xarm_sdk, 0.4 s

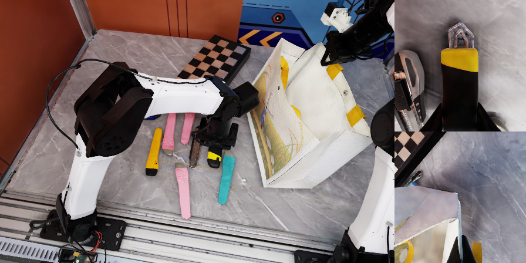R 471 -244 210, 28 27 -92, 41 -90 -14, 4. L 290 12 17, 12 1 -99, -6 -100 -2, 39. Camera -120 3 687, 55 9 -83, 16 -99 0
right.set_servo_cartesian([470.7, -244.2, 209.8, -171.4, -21.0, 21.2])
right.set_gripper_position(34)
left.set_servo_cartesian([289.8, 12.0, 16.7, -179.1, -7.0, -3.8])
left.set_gripper_position(347)

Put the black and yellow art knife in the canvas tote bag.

right.set_servo_cartesian([470.0, -247.9, 212.0, -171.0, -21.3, 19.9])
right.set_gripper_position(0)
left.set_servo_cartesian([289.3, 11.3, 40.4, -179.6, -7.1, -3.6])
left.set_gripper_position(0)
